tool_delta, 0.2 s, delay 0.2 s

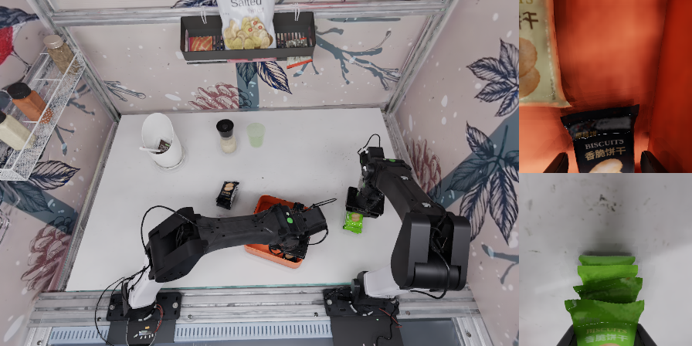R 288 800 341, 0 100 0, 96 0 -29, 40. L 80 836 245, 15 99 9, 93 -11 -34, 56. Camera 866, -2 85 52, 100 2 0

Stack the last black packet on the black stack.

R500500499500500500497 L496495506502499500495
